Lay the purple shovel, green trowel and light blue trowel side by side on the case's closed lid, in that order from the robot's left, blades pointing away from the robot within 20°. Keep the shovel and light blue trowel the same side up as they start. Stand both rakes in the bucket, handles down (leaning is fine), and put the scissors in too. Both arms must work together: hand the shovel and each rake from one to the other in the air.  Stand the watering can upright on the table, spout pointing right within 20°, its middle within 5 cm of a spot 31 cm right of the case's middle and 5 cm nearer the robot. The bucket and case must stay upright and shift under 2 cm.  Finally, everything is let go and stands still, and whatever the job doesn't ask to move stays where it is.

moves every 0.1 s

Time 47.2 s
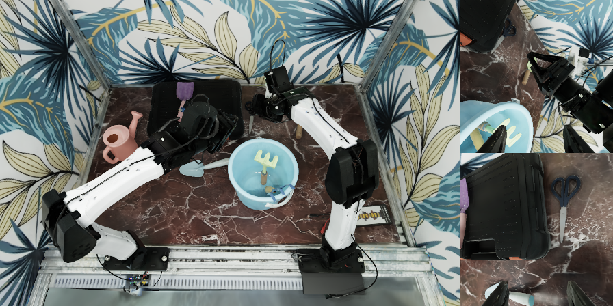C559 R519687402462579547590544498055 L498659369552553567549417528055

R501473497506500504500 L492494499502496498500
R500475498506500504500 L493494498502497499500
R500484500504499502500 L494495498
R499495502 L496497499
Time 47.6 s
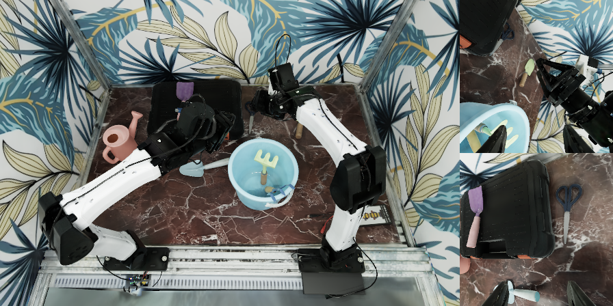C559 R519680400460576551588547500055 L497657369551551570546416528055

R498503503
R499504503 L500502499
R499504504 L501502499
R499503503 L501502499
R498504503 L501502499
R498504502 L501502499
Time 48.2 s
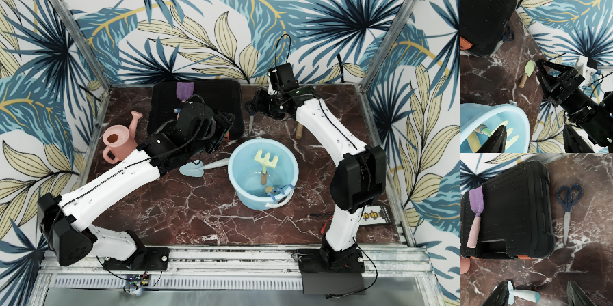C559 R519680401460576551589546500055 L496657369550551570546416528055

R499503502
hold
R500498501
R500498501
R499498501
R499498501
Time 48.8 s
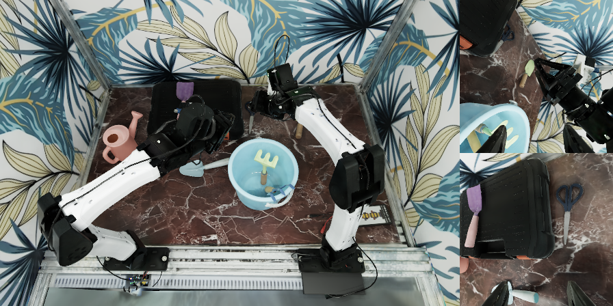C559 R519681401460576551589546501055 L496658369550551570546416528055

R500498501
hold
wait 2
R501510510503497497505
R503520521506493494505
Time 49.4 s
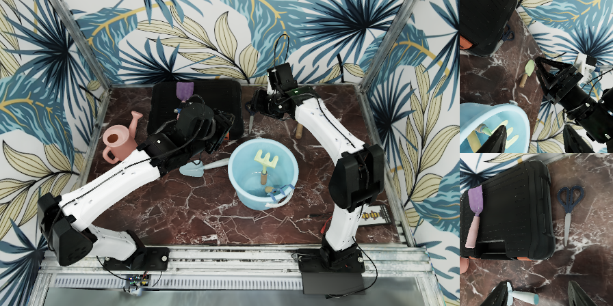C559 R519682402460576552589545503058 L496658369550551570546416528055

R505536538512487488512
R508546550515483484509
R510551557519479482514
R508549560521477481510
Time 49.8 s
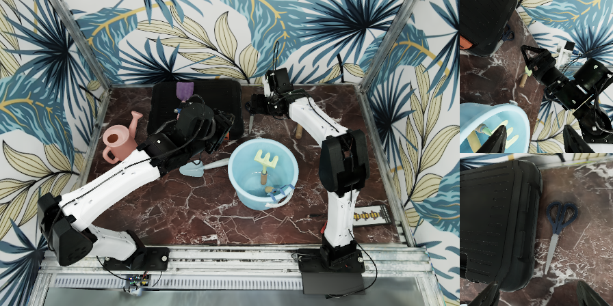C559 R522700416463577553593530521074 L496658369550551570546416528055

R506542561523475482510
R504536561525475482505
R501533551521479486500
R498533541517483488500
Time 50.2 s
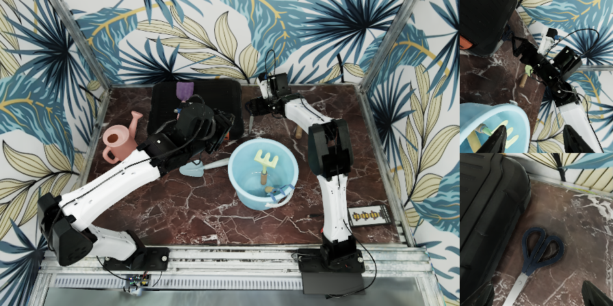C559 R525717433464573558589509544082 L496658369550551570546416528055

R495529528512488493500
R493525519508493496500
R493520513505496499500
R493516512504498500500
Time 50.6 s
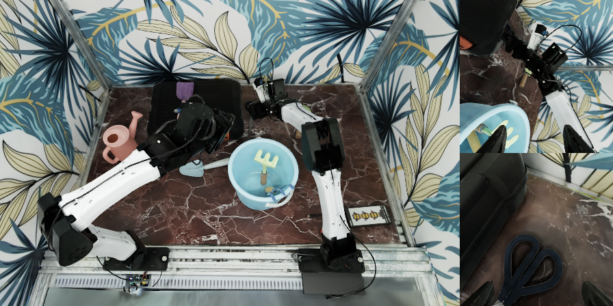C559 R525726439463571560586502551082 L496658369550551570546416528055

R494515511503499501500
R494516509
R495515506
R495513504
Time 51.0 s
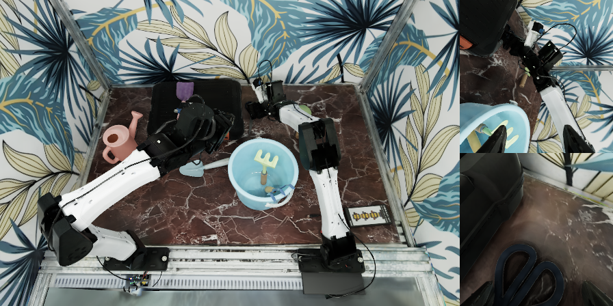C559 R524730442462569562586501551082 L496658369550551570546416528055

R497511500
R498511498
R498512496
R499512496
R499512496
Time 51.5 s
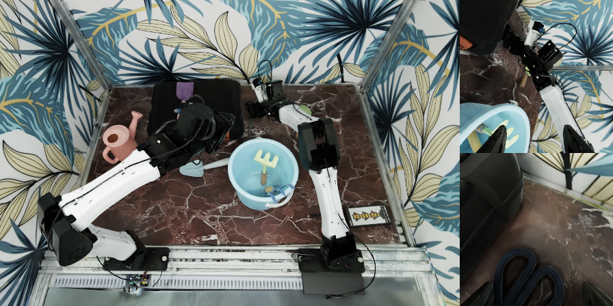C559 R523729444462568563586500552082 L496658369550551570546416528055

R499512496
R499511496
R499511495497500499500
R500511495497500499500
